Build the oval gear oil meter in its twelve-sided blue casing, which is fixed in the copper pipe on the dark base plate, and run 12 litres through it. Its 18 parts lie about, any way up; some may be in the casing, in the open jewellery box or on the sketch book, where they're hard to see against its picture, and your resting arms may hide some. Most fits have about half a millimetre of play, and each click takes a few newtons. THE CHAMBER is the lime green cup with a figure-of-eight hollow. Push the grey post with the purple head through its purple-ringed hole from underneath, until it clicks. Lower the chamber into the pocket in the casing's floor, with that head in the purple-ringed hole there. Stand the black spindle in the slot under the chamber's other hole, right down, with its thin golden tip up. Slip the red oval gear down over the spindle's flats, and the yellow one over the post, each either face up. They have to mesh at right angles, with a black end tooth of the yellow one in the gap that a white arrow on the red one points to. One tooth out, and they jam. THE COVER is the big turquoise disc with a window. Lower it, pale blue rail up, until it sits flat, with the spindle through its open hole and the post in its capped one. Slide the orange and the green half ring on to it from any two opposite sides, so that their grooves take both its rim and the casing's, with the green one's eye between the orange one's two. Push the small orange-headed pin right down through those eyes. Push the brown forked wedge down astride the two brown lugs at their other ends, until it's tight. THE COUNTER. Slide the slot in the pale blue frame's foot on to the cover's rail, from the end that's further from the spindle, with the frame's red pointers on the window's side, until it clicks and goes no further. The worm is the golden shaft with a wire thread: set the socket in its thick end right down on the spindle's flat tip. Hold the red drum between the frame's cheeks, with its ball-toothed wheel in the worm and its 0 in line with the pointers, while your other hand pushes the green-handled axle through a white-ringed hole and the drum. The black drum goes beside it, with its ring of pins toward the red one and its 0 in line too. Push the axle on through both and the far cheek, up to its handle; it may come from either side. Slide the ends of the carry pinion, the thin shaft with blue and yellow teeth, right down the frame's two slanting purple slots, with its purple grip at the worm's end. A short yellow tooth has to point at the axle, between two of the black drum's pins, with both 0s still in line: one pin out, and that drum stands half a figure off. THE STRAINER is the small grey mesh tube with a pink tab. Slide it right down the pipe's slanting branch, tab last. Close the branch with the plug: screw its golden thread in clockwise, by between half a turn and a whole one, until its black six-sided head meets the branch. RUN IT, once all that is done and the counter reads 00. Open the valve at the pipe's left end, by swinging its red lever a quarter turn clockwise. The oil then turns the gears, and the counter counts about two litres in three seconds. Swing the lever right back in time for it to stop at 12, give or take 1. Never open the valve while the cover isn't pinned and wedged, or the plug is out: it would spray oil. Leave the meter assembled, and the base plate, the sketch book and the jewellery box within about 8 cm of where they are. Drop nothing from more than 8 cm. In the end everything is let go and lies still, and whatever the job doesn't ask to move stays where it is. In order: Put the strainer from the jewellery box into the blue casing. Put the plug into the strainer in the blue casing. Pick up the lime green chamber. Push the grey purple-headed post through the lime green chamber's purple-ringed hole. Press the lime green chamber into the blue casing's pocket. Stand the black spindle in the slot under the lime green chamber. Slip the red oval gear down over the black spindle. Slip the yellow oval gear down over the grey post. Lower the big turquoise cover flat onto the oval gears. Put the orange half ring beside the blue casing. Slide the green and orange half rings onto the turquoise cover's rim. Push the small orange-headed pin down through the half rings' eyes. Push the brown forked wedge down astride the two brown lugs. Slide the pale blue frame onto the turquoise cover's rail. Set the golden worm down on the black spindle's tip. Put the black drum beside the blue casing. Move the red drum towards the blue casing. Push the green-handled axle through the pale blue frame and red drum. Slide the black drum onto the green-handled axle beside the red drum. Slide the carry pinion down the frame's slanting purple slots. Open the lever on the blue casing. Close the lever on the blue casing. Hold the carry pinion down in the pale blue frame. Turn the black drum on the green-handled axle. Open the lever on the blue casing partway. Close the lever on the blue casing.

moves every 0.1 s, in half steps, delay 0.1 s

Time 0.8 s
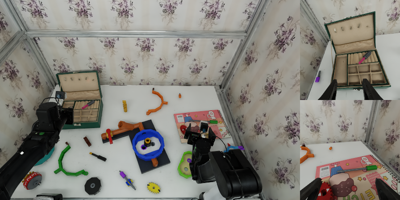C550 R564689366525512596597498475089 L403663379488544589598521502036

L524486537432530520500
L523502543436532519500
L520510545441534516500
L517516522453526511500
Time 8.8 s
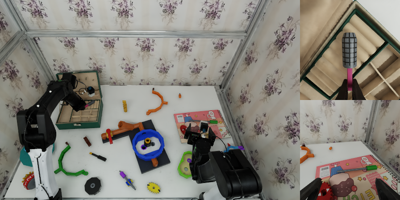C550 R564689366525512596597498475089 L406701404511596525570511429006

hold
hold
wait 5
L500482500
L500468500
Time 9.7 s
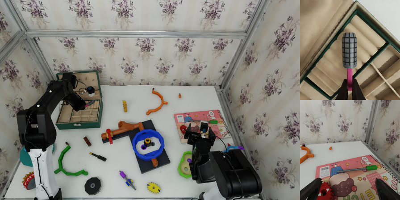C550 R564689366525512596597498475089 L406701405510596525570511429006

L500456500
L503454498
L505458493499502498495
L508462491500502500495
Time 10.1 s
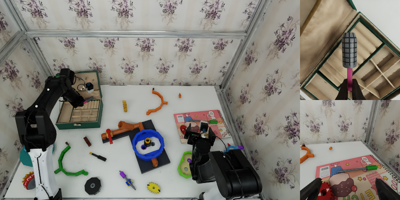C550 R564689366525512596597498475089 L406693406510596528570513430006

L510464490500504500495
L513462490501504502495
L515446493507504502495
L515436493510504503495
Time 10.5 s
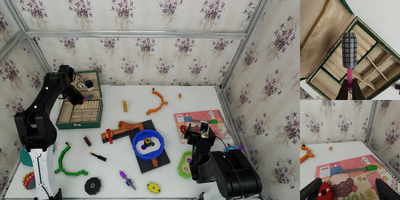C550 R564689366525512596597498475089 L407688405509596528569514429006

L518418491512506503495
L521398488517506505495
L530376484522506508495
L539362475526508510495
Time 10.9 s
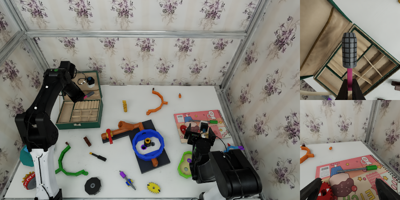C550 R564689366525512596597498475089 L410681405507595530566518427006

L552356459530508515495
L560356447530508519495
L562382439527508522495
L557412440524504521495
